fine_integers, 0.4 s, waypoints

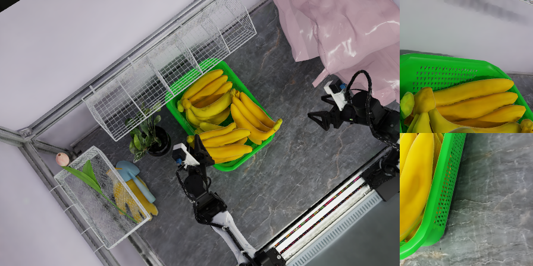R 324 -184 203, 70 40 -59, 17 -90 -41, 91. L 490 205 226, 83 -51 -23, -37 -81 46, 27. Camera 336 292 1587, 12 -9 -99, -62 -78 0
32427,-18351,20259,-24596,177,-10838,9100,48968,20537,22592,20725,-658,14233,2688

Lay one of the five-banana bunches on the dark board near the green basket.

32425,-18349,20264,-24595,174,-10839,9100,47192,21143,25369,20529,-615,13613,0
